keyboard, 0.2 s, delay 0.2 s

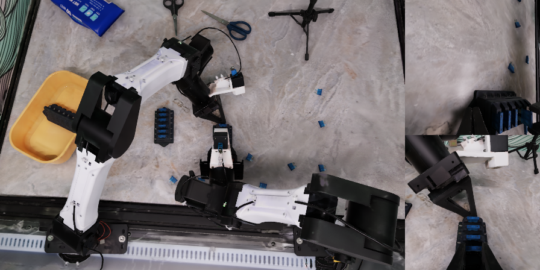R 28 790 234, 5 40 91, 100 -5 -3, 17. L 27 826 309, 57 70 -44, 9 -58 -81, 0. Camera 845, -3 95 31, 100 3 0

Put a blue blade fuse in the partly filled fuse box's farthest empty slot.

R> a2 f2 s2 j1 x15
